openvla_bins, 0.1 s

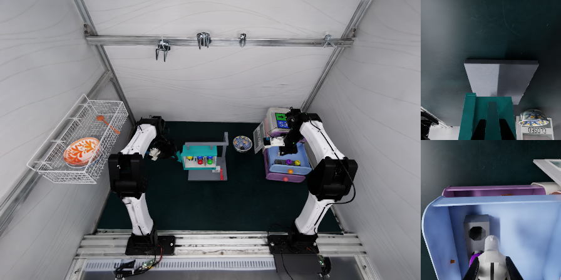R 360 61 855, -4 57 82, 12 -81 57, 24. L -177 89 864, 41 60 69, -1 -75 66, 10. Camera 865, 1 -64 -76

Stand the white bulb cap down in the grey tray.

128 129 129 129 128 128 37 128 128 128 128 128 128 0
